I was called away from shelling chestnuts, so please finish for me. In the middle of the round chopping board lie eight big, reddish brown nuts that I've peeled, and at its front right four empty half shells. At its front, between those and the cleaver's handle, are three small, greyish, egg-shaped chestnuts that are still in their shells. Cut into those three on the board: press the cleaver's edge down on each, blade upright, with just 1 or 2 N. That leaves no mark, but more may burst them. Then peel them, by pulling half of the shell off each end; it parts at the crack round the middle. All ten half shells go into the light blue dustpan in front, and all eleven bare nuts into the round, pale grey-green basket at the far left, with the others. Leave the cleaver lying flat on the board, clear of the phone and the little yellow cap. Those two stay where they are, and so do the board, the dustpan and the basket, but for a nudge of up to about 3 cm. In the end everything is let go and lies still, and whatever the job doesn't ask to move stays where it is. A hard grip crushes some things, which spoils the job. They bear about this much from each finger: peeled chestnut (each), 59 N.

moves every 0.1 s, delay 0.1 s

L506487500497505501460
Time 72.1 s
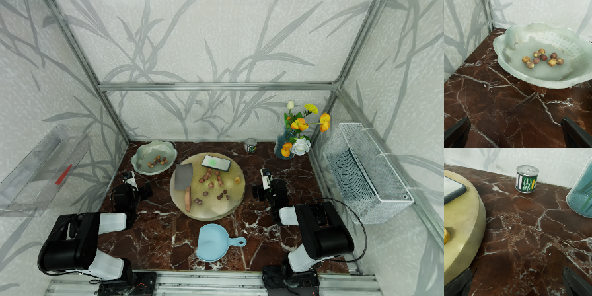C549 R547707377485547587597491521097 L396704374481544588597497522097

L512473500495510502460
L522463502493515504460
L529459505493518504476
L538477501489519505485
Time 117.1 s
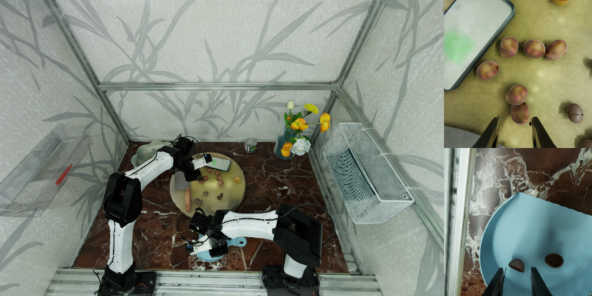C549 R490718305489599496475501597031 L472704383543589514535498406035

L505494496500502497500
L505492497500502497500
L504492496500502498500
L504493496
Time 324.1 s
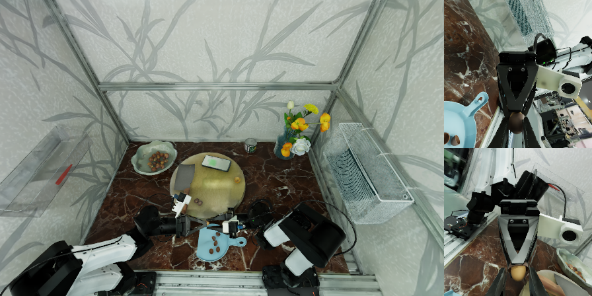C549 R485680316400496493495451587025 L483679317599508507510413453015

R500500500500500500485
R500500500500500500487
R500500500500500500489
R500500499500500499491
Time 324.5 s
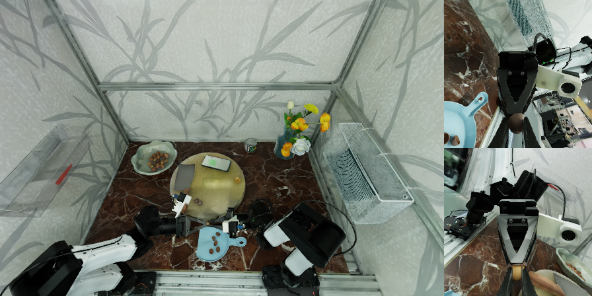C549 R485680316400496493496451587011 L483679317599508507510413453015

R500500499500500499495
R500500499500500500495
R500500499500500500495
hold
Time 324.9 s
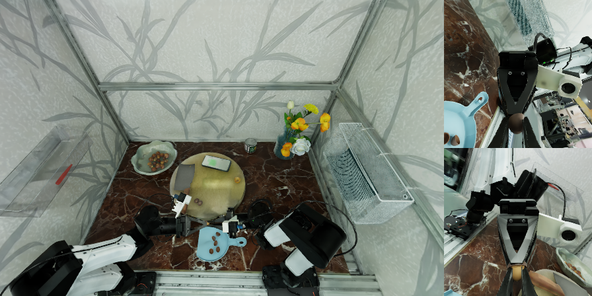C549 R485680316400496493496451587011 L483679317599508507510413453015

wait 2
L495499499
L491499499
L488499498
L484499498
L483500499
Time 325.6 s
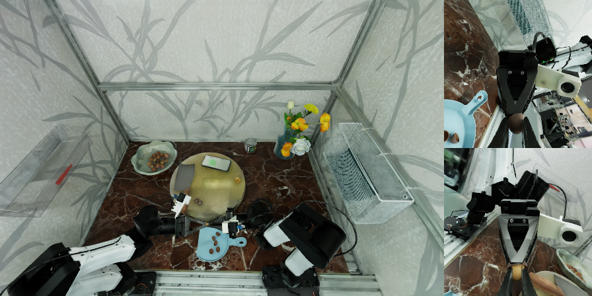C549 R485679315400496492495451587011 L483679316600508506510412453015

R503503501 L482502499
R505506502498501498490 L482505499
R506508502497502498490 L481506500
R507509502497502497490 L481507500
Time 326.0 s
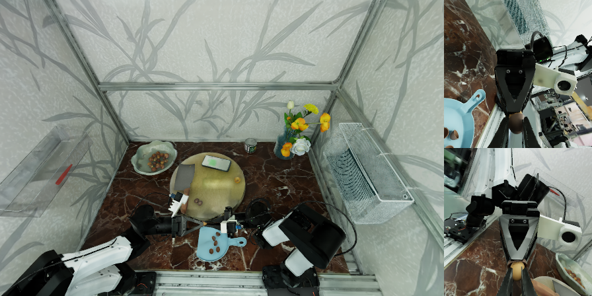C549 R484678316400495492495450586011 L479677316600506506509413452015

R503504499 L487509495
L492513492497502503490
R501498500 L494516493496502503490
R500498500 L496515493496502503490
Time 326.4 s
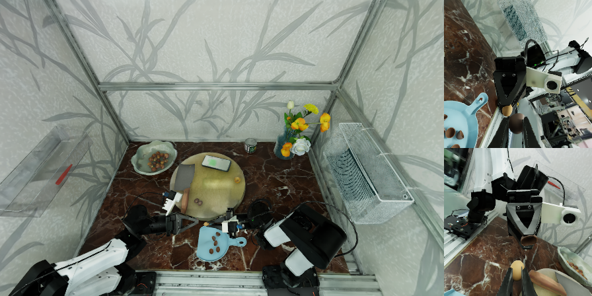C549 R485680316400497493495452588011 L476675317600504509508414450015

L496515494496501503490
L496514495497501503490
L496514495497501503490
L497512496497501503490
